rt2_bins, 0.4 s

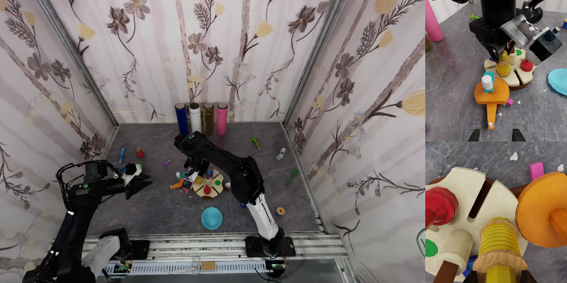R 293 -2 116, 1 -3 -100, 39 92 -3, 34. L 214 196 211, 40 -83 -39, -91 -40 -7, 25. Camera -141 -59 877, 64 -1 -77, -2 -100 0

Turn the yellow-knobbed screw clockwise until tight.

0 128 128 128 128 128 128 169 128 128 128 128 128 128 190
